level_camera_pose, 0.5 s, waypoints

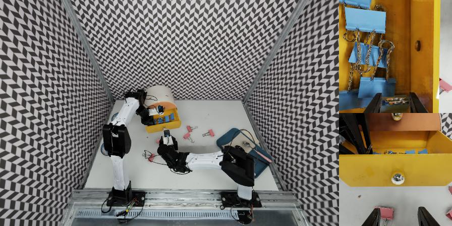R -28 738 406, -19 31 93, 98 -1 21, 46. L -115 726 504, 41 91 -2, 20 -11 -97, 32. Camera 880, -1 78 63, 100 1 0
R493684352481531593598499521046 L471681376541591498520489403032

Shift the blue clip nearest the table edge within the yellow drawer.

L472682376541591501521492403004
